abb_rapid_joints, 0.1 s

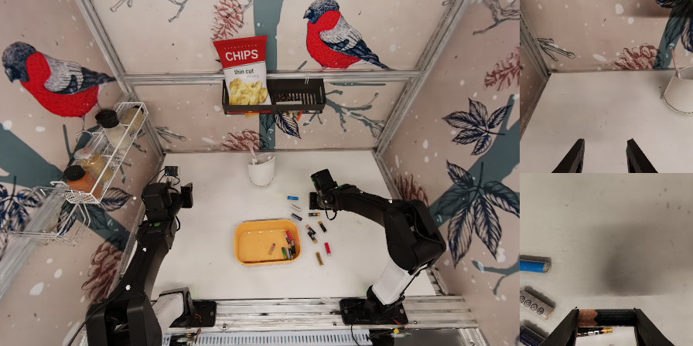R joints 23 101 61 -25 13 21, 385 -189 57, 47 -5 -88, -5 -100 3, 48. L joints 9 63 37 3 12 3, 366 323 213, 92 -6 -39, -6 -100 1, 37. Camera -109 55 858, 63 0 -77, -1 -100 -1
T_ROB_R: MoveAbsJ [22.7,101.0,61.3,-25.1,13.3,21.0], vmax, fine, tool0;
T_ROB_R: g_MoveTo 48.4;
T_ROB_L: MoveAbsJ [8.7,62.8,36.7,3.2,11.6,3.5], vmax, fine, tool0;
T_ROB_L: g_MoveTo 37.0;

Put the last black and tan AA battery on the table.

T_ROB_R: MoveAbsJ [22.1,106.6,56.4,-12.6,10.0,17.5], vmax, fine, tool0;
T_ROB_R: g_MoveTo 37.9;
